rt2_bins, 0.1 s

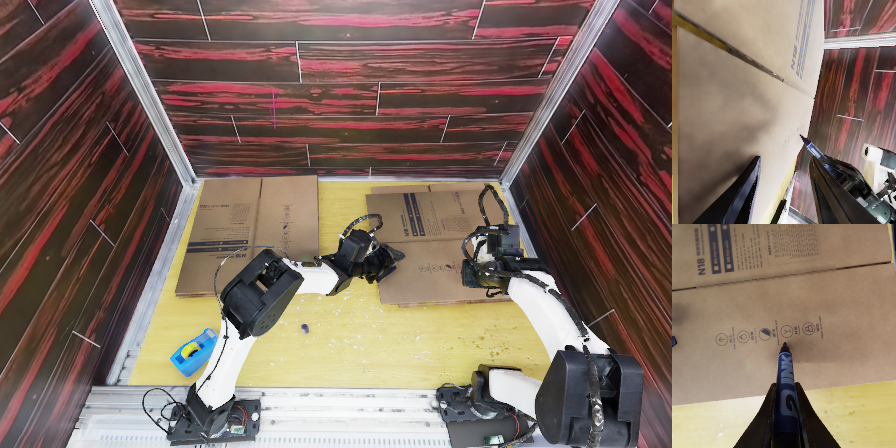R 278 -339 108, 46 -5 -89, -13 -99 -1, 18. L 355 -160 65, 30 -85 -43, 14 -40 90, 50. Camera -120 35 874, 61 -3 -79, -6 -100 -1

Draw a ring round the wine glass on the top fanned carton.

0 131 125 128 128 129 125 255 128 128 128 128 128 128 117
